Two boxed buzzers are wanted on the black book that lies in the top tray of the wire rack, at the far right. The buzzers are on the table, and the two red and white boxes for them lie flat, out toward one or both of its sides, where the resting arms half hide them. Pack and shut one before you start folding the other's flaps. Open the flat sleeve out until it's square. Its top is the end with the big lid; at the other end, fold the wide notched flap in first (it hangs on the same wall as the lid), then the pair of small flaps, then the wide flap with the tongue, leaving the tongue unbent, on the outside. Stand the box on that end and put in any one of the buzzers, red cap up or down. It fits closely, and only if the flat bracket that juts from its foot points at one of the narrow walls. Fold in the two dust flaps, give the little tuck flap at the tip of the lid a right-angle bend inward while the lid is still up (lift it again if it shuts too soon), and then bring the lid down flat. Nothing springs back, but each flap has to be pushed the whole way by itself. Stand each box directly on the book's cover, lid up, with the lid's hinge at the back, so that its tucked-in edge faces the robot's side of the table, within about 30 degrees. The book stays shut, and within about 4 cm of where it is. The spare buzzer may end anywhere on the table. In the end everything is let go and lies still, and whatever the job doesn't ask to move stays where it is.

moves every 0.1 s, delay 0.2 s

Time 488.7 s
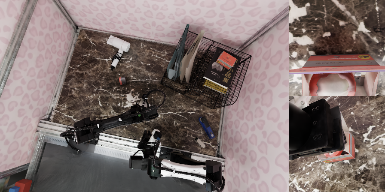C580 R500731241493559580588541477021 L493753270506598518597498477059

L498510501499500502488
L498515501499499503500
L498519501498499504500
L498520501498499505500
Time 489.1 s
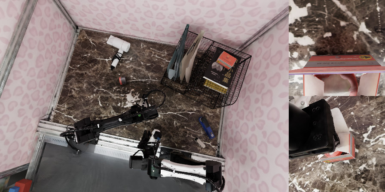C580 R500731241493559580588541477021 L493754270505598518597499477036

L499514501498499503500
L499511500
L498511499
L498511499
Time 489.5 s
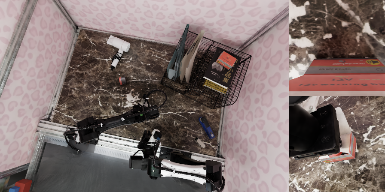C580 R500731241493559580588541477021 L493756270503598517597501477036

L494496496498500500500
L490482493498500498500
L490480492498500497500
L481470492490500500500
L476460493483500502500
L481455502487505495500
L488455510494511487500
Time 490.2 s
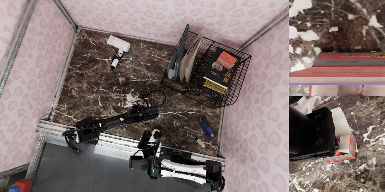C580 R500731241493559580588541477021 L489752270500600509598502479036

L491466506501516482500
L496473503506519479500
L501479502509520477500
L505481504511520475500
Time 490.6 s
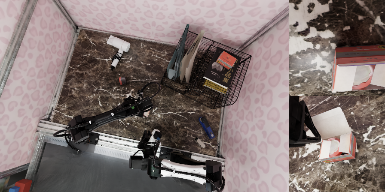C580 R500731241493559580588541477021 L483746272511599507594492468036

L507481506512520474500
L508479506512521473500
L510477506513521472500
L510476505513522472500
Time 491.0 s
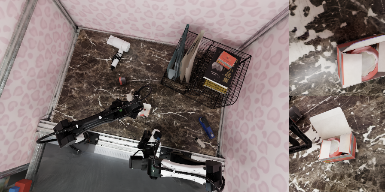C580 R500731241493559580588541477021 L480746272529595510586479452036

L511476504514522472500
L512475503514522472500
L512475503515523471504
L512474502515523471505
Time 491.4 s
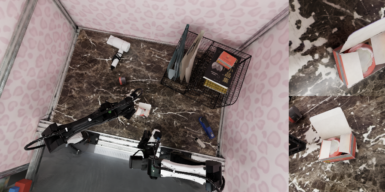C580 R500731241493559580588541477021 L479746273545589511574470439036

L512473502516523471500
L513472502517524470500
R497501499498500502500 L513472503518524470500
R493503497496499504500 L511472504518524469500
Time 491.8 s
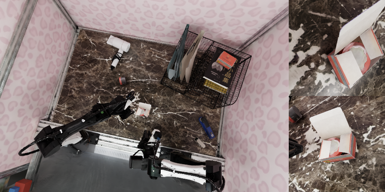C580 R500731241493559580588541477021 L477746274562578508556463426040

R485509506490495504495 L511472505519525469500
R478515515483492504495 L510472505519525469500
R478519525480489501482 L509475506520525470500
R477520525479485498484 L507481506519524471500
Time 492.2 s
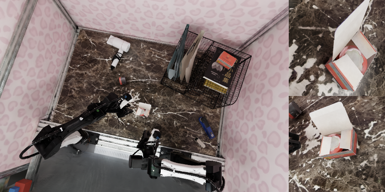C580 R499733243492565576588540474016 L477746276577563503535461415040

R476519523480483497500 L504489507518523474500
R475514520483483498500 L503490507517520476500
R474505517487485501500 L503487505516518479500
R476500516491487502500 L503484502515516481500
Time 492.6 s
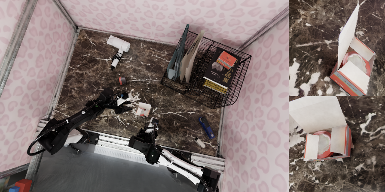C580 R499742251495581558592527471000 L476750281587549496516464408040

R480497515493490503500 L503483501514514483500
R483496514495493503500 L502484500513512485500
R485495513497495503500 L502485500511510487500
R486495513498495503500 L502485501510509488500
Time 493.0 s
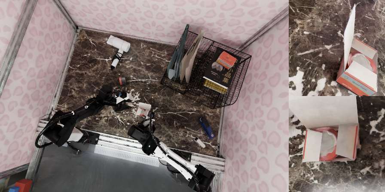C580 R496745255493587549594522475000 L476751282591541490504468405040

R488495513499496503500 L502486501510508489500
R489495514499497503500 L501486502509508489500
R489494514499497503500 L502485502510507489500
R489492512500498504500 L502483502509506490500
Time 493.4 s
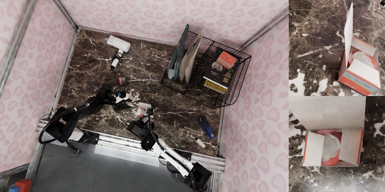C580 R495746258494589545596519477000 L476753283592537487499470405040

R489492509501498504500 L503481501509506491500
R490492506501498505500 L503481500508505491500
R490492506501499505500 L503482501508505492500
R490492506501499505500 L503482501507504492500
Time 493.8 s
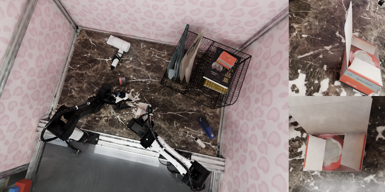C580 R495746259493590544596518478000 L476752283593535486497472404040

R491491507501499504500 L502485500506504494500
R492492507502499504500 L502488501505503495500
R494495505501499503500 L501491501503502497500
R496498502 L501493501
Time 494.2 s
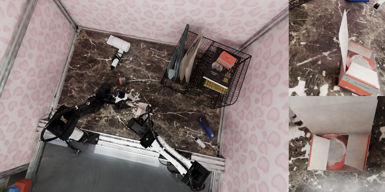C580 R493745260491589544595521478000 L476750283594532485492476403040

L500496500
L500497500
hold
hold
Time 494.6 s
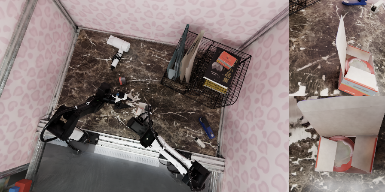C580 R492744260489589544595522479000 L477748284594530484491478403040

hold
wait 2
R505492512502499502500 L506503498499501501505
R509484524503498504500 L512505496499503501505
R511476533504497506500 L517506495499505501500
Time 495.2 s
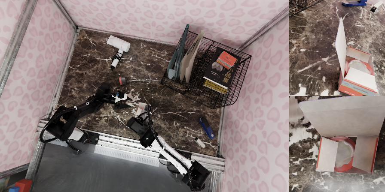C580 R493744262489589545595522479000 L477747284594530484490479403044

R509475537505498505500 L519511493498506502500
R508478537505499504500 L519515493497506503500
R508483536504500502500 L518517492497505503500
R508494537501503500500 L519517491497506503500
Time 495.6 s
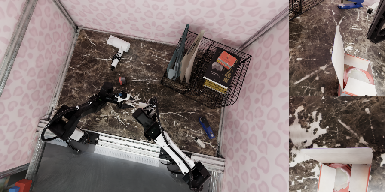C580 R498737275486586549593528477000 L483747282593529479484480403045

R508500539500505498500 L520518491496506503500
R506502535500506498500 L518517493496505503500
R503511521497503498500 L514516494496503503500
R500519508495501497500 L510515494496503503500
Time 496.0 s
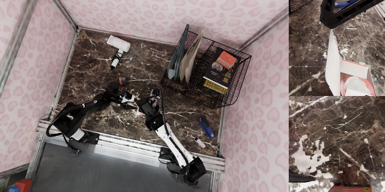C580 R501737287491587549592527471000 L489749280592529473478479405045

R499516500496500497500 L507514495497502503500
R499510498 L504512497497501503500
R499502499 L502512497497500503500
L501513496496500503500
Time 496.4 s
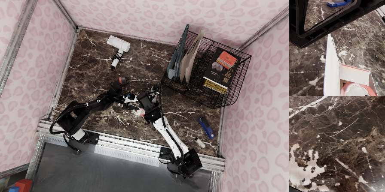C580 R501741288493589546592523469000 L491749280591529471476479405045

L501513497497500503460
L501513497497500503460
L501511497497500503476
L500507498
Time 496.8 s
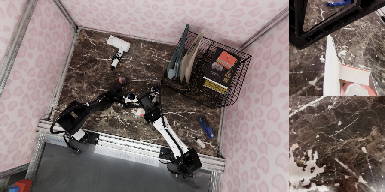C580 R501741288493589546592523469000 L491751280591530470476478405002

L500507498
L500507498
L499507498
L499507498
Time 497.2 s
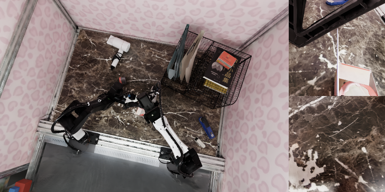C580 R501741288493589546592523469000 L491751280591530470476478406001

L499506498
R499500489500498500500 L493506500498498502500
R496500479500495500500 L487506501498496503500
R495500471500494500500 L487506501498496503500
R495499469500493500500 L488506500498497503500
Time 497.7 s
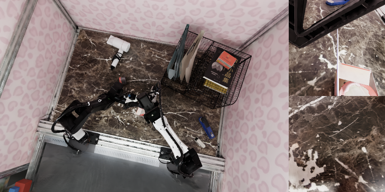C580 R500742286493589545593522471000 L491751280591529470476478405001

R496500475500494500500 L489505499497497503500
R498504477499495499500 L489505499497497503500
R499511481497496498500 L489505499497497503500
R500516483496497497500 L489505500496497504500
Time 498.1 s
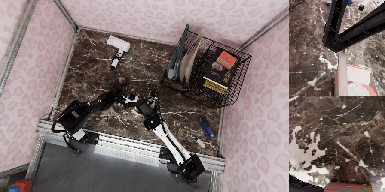C580 R498741280490588545594523477000 L491751280591529471476480405001

R502513488497498497500 L490505500496497504500
R503510490497499498500 L493505500497498504500
R504509491497499498500 L495505500497499503500
R505509491497499497500 L497505500498499502500
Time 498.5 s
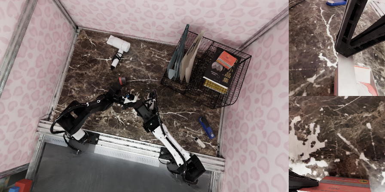C580 R497742278489589545595522479000 L489751279591529471477478405001

R504499487500498500500 L498505500
R503489482502497502500 L499504499
R504483488503499503500 L499504499
R504479500503501504500 L500504499
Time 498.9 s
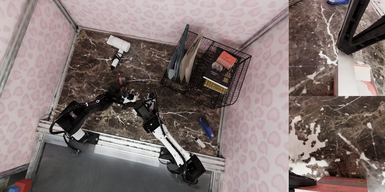C580 R498742276488588545595523480000 L489751280591530472478477405001

R507489519500502501500 L500504499
R508497531497502498500 L500504499
R507501537496501497500 L500504499
R502504522496499498500 L500504499499500501536
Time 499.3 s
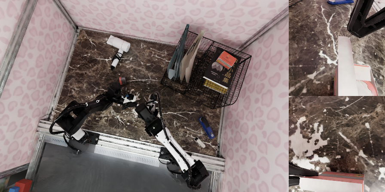C580 R500738281489587547594524477000 L489751280591530472478477405001

R500502507497497499500 L500504499499500501536
R498499499498497500500 L502499500501501499523
R498497500 L509485506506502493500
R497497500 L509483507507502493500
